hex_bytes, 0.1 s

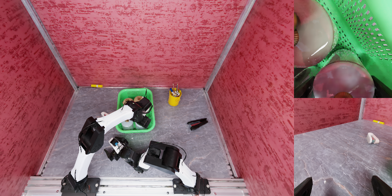R -213 856 309, -79 23 56, 58 0 82, 89. L -32 840 460, 11 97 21, 86 1 -51, 87. Camera 923, 1 78 62, 100 -1 0

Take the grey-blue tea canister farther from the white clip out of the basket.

80080080080080080000080080080080080080077B
